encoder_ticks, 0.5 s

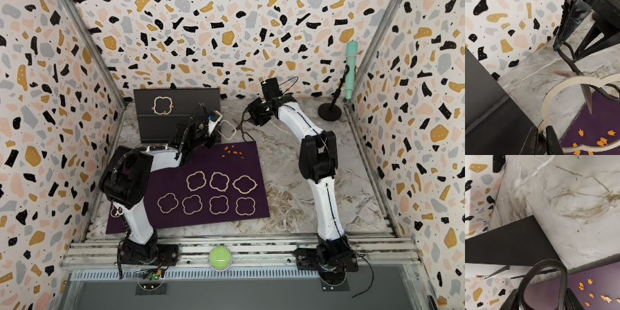R joints 21 137 125 -39 -23 70, 545 -37 141, 41 56 -72, -51 -52 -69, 39. L joints -20 104 55 28 13 19, 461 90 159, 77 -53 -34, -62 -75 -24, 7. Camera -199 -11 928, 56 4 -82, 3 -100 -2
2286,3611,3465,1600,1785,2849,39,1819,3230,2670,2368,2197,2268,7

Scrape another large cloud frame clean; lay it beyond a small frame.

2285,3610,3461,1603,1766,2815,0,1823,3149,2679,2187,2171,2253,0
